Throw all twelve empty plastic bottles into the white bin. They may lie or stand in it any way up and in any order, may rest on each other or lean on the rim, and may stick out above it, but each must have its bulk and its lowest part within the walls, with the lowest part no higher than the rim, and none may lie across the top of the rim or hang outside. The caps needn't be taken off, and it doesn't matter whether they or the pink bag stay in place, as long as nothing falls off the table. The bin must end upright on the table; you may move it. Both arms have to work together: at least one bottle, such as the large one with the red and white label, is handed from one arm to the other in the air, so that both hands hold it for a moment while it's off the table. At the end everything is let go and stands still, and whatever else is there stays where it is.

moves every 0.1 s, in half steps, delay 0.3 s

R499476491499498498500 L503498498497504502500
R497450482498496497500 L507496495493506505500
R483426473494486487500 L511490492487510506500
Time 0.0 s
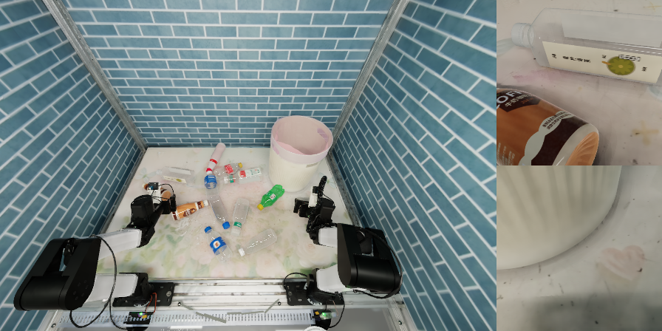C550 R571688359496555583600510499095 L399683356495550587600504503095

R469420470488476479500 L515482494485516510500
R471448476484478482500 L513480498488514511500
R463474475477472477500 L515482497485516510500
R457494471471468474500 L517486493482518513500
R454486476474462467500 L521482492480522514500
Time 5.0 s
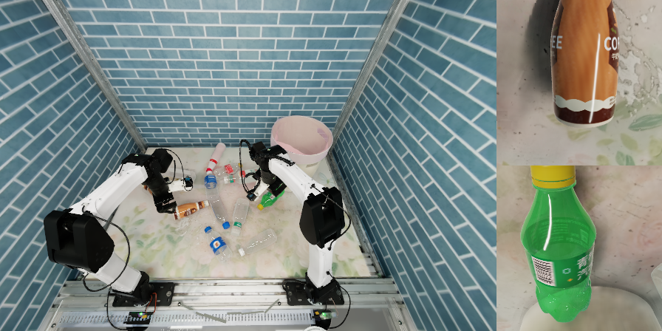C550 R523673355520597514429505570095 L419669343501600492547492412095

hold
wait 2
R508522501500502500495 L503520505502500499492
R515542504500502500495 L510540507502500499492
R521568505 L513568508500500500495
R521578512504504502500 L513588505
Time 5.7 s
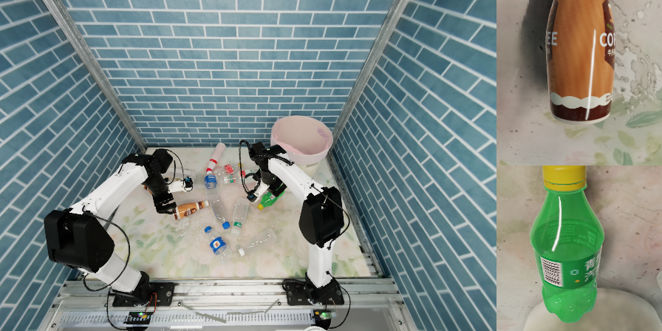C550 R524673354521597512428507570094 L419669343500600491547492412093

R519572520508504504500 L510588507
R514560527509504506500 L505576511504496499500
R508550529511504505500 L504560512509496499500
R506546525508502504500 L503550510507496500500
R506546518505502504500 L503544508506496498500
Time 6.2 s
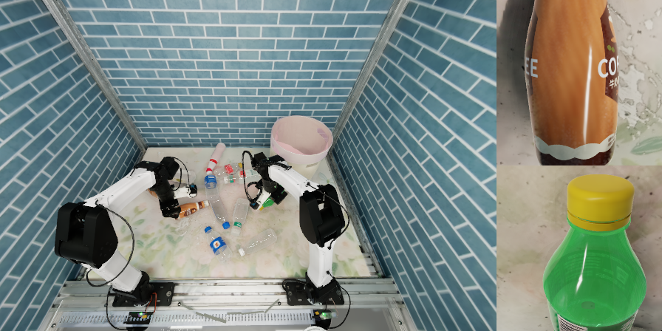C550 R527687352523597508429511570091 L421683343500599488545490411088

R506538515 L503538505
R508532514 L501534502
R506528513 L502530499
R507528510 L500530497
R507528507 L501530494
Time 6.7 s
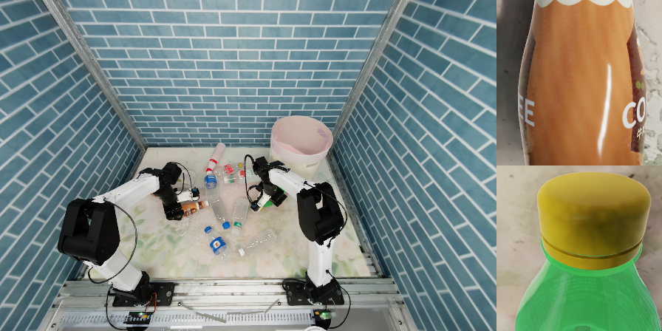C550 R528694354522597511429509570091 L421689344500600491545492411088

R507528507 L500530493
R506524505 L501526494
R506518505 L501518494
R506514505 L501514494
R508512504 L500512493
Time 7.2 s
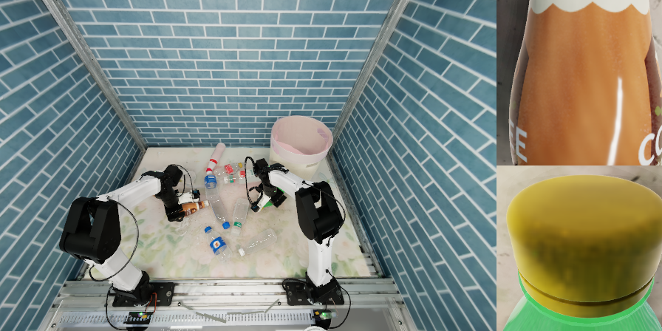C550 R528698355522597511429508570091 L421693344500600492545493411088

R507512503 L499512491
R508512501 L500512490
R506510501 L500508493
R503504500 L500504497
hold
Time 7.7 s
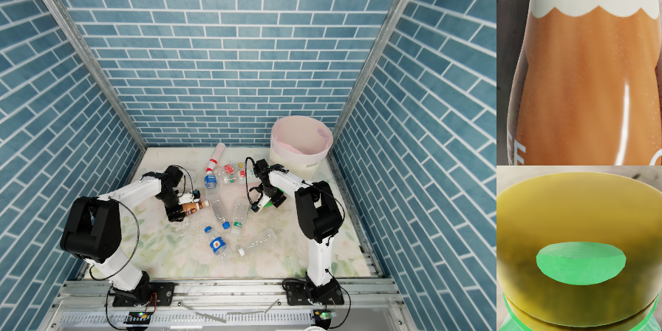C550 R529699356522597512429508570091 L421695344500600492545493411088

hold
R500500500500500500460 L502500499500500500460
R500500500500500500460 L502500499500500500460
R500500500500500500467 L502500499500500500467
R500500500500500500481 L502500499500500500480
